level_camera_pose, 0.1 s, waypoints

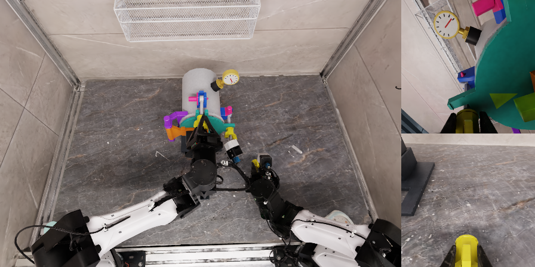R 197 764 262, -3 43 90, 100 -1 3, 21. L 7 548 314, -2 -1 100, -42 91 0, 21. Camera 838, 0 89 45, 100 0 0
R549691316497543590600499503021 L502637328498499600458591500021

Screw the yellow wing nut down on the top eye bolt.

R549691316497543590600500503010 L502637329498498600460592501009
